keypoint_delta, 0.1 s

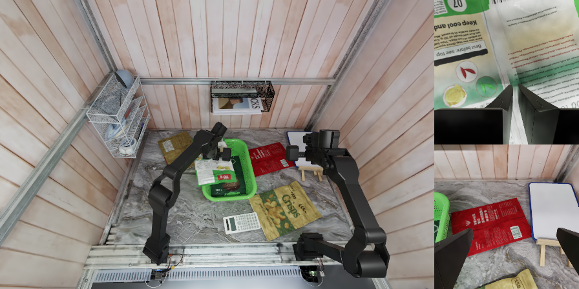R 372 606 471, 1 65 76, 100 -1 0, 86. L -23 729 517, 3 94 35, 99 1 -12, 4. Camera 896, 0 77 64, 100 0 0

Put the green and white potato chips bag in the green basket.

R500500500 L566516493502500499512500501
